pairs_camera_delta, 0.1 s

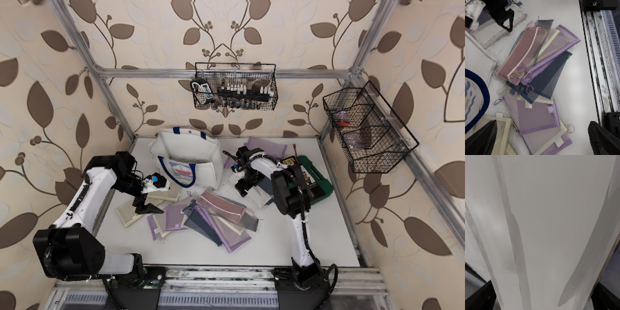R 83 166 986, 1 65 76, 73 -52 44, 92. L -256 162 748, 67 49 56, -3 77 -64, 93. Camera 896, -1 -63 -78

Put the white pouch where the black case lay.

R: position x=+1 y=+3 z=+10 rotation rx=+0.8 ry=+0.0 rz=+0.5 grip=+1 | L: position x=+0 y=+0 z=+0 rotation rx=+0.0 ry=+0.1 rz=-0.1 grip=+1
